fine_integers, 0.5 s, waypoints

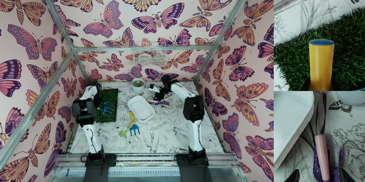R 471 -101 96, 14 51 -85, 93 -37 -8, 53. L 382 411 75, -10 26 -96, 93 -33 -19, 22. Camera -121 56 905, 63 1 -77, -1 -100 -1
47137,-10066,9584,-22609,-14957,-5804,5311,38184,41092,7522,-23559,-16362,-900,2212

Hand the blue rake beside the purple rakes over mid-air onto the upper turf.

47188,-10569,7923,-22328,-17059,-4834,5392,36602,41614,5241,-22778,-16238,-76,55
